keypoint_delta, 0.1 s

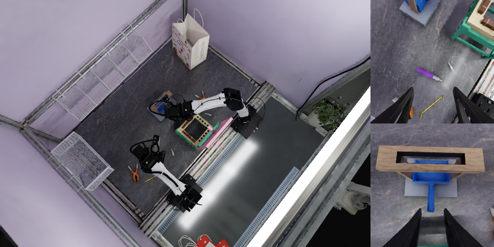R -74 1404 470, -39 84 38, 70 -1 72, 40. L -158 1344 207, 8 90 44, 98 0 -19, 69. Camera 1498, 0 96 27, 100 0 0

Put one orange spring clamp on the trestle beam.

R501495499493497497499498503 L438521514502519438483529402
